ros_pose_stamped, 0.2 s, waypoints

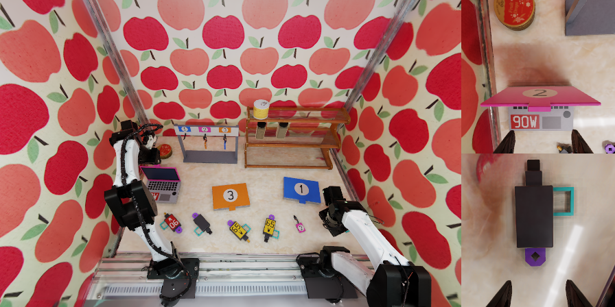R 150 -363 61, 11 -32 -94, -94 -33 0, 52. L 397 429 205, 34 -3 -94, -6 -100 1, 52. Camera -131 77 889, 64 0 -77, -1 -100 0
right_pose: {position: {x: 0.1505, y: -0.3628, z: 0.0610}, orientation: {x: 0.804, y: -0.570, z: 0.138, w: 0.101}}
right_gripper: {position: 0.0520}
left_pose: {position: {x: 0.3972, y: 0.4294, z: 0.2048}, orientation: {x: 0.985, y: -0.030, z: 0.172, w: 0.009}}
left_gripper: {position: 0.0520}

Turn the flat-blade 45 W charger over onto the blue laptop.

right_pose: {position: {x: 0.1545, y: -0.3677, z: 0.0443}, orientation: {x: 0.808, y: -0.563, z: 0.140, w: 0.100}}
right_gripper: {position: 0.0524}
left_pose: {position: {x: 0.3971, y: 0.4293, z: 0.2048}, orientation: {x: 0.985, y: -0.030, z: 0.172, w: 0.009}}
left_gripper: {position: 0.0517}
